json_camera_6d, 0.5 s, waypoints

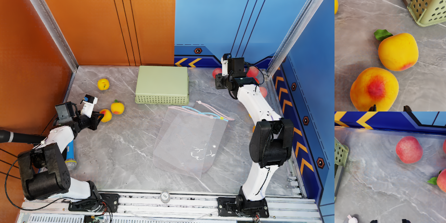R 258 -151 967, -5 -24 97, 100 -8 3, 22. L -320 18 968, 38 -25 89, 91 29 -31, 24. Camera 933, -1 -51 -86
{"right": {"position": [0.258, -0.151, 0.967], "rotation": [-0.071, -0.968, -0.239, 0.996, -0.080, 0.029], "gripper": 0.022}, "left": {"position": [-0.320, 0.018, 0.968], "rotation": [0.181, -0.923, -0.339, 0.906, 0.290, -0.307], "gripper": 0.024}}

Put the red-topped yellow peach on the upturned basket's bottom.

{"right": {"position": [0.257, -0.149, 0.970], "rotation": [-0.056, -0.972, -0.227, 0.997, -0.067, 0.037], "gripper": 0.022}, "left": {"position": [-0.330, 0.036, 0.982], "rotation": [0.246, -0.907, -0.342, 0.916, 0.333, -0.224], "gripper": 0.024}}
